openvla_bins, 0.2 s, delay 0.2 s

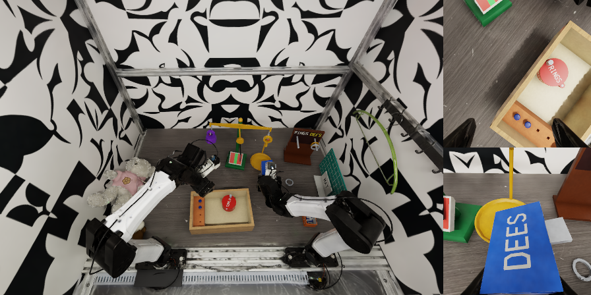R 224 138 919, 11 -41 91, 99 3 -11, 54. L -69 145 781, 34 34 88, 64 60 -48, 78. Camera 903, 0 -62 -78

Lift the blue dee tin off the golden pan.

129 147 122 125 125 125 125 128 128 128 128 128 128 223
